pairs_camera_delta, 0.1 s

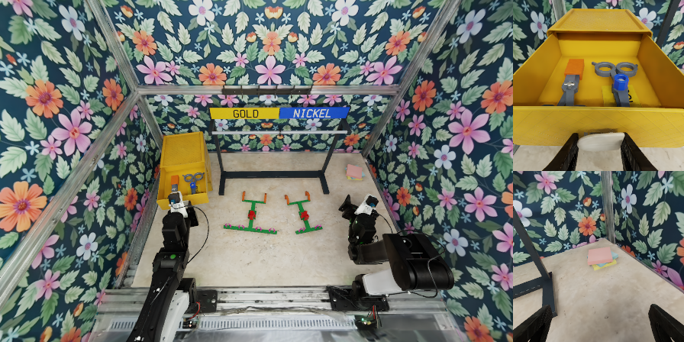R 429 129 878, 37 -63 68, 91 39 -13, 89. L -274 129 793, -19 -54 82, 98 -15 13, 36. Camera 886, 0 -63 -77

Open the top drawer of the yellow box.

L: position x=+1 y=+5 z=-3 rotation rx=+0.7 ry=-0.2 rz=+0.0 grip=-5
